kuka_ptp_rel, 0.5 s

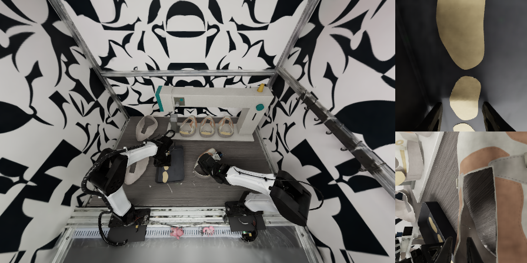R joints 48 74 32 -5 16 96, 259 -92 83, 65 29 -70, -55 -46 -70, 15. L joints -28 106 66 -48 -1 -28, 276 147 16, -2 1 -100, -2 -100 -1, 48. Camera -71 -41 802, 62 -5 -78, -7 -100 1

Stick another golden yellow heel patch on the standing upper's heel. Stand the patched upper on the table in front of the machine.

R: PTP_REL {A1 0.00, A2 -0.02, A3 0.00, A4 0.00, A5 -0.18, A6 0.00}
R: GRIP(14.6)
L: PTP_REL {A1 0.02, A2 0.20, A3 0.20, A4 -0.07, A5 0.09, A6 0.02}
L: GRIP(40.9)
